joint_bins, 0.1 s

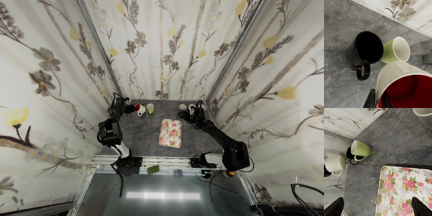R joints 14 73 48 -10 -28 43, 344 -141 190, 59 62 -52, 3 -66 -75, 93. L joints 15 97 73 -28 37 -9, 440 315 167, 61 -45 -65, -4 -84 55, 7. Camera -148 49 877, 65 0 -76, 1 -100 2

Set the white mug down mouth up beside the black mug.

128 121 128 115 142 117 255 134 136 141 117 114 140 0
